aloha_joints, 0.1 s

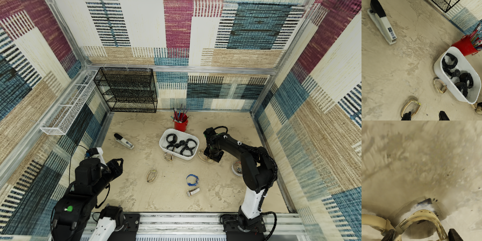R joints 21 110 72 -49 5 53, 335 -192 29, 6 -6 -100, -54 -84 2, 50. L joints -5 32 53 -58 2 -39, 199 281 267, 79 -11 -61, 29 -80 52, 25. Camera -60 18 894, 62 -1 -78, 0 -100 2
[-0.091, 0.552, 0.925, -1.009, 0.035, -0.682, 0.27, 0.372, 1.914, 1.260, -0.858, 0.086, 0.932, 0.54]

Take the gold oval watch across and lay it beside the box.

[-0.083, 0.551, 0.932, -1.015, 0.028, -0.675, 0.28, 0.365, 1.929, 1.239, -0.864, 0.123, 0.932, 0.72]
